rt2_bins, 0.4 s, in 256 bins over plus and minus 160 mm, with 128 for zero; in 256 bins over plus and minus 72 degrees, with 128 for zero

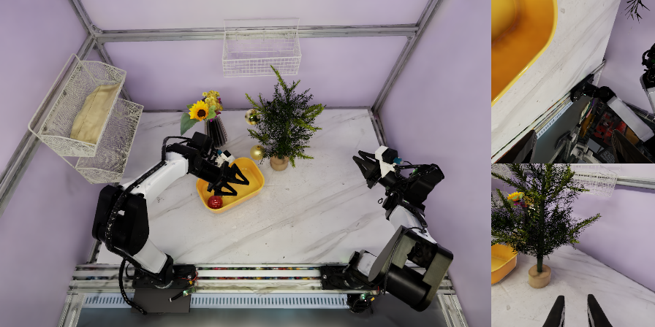R 317 -321 234, 76 65 -4, 64 -75 18, 19. L 248 57 165, -19 -82 -54, 11 -57 82, 66. Camera -128 16 908, 53 2 -85, 0 -100 -3

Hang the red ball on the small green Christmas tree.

0 128 128 128 128 128 128 201 145 163 110 162 110 91 75
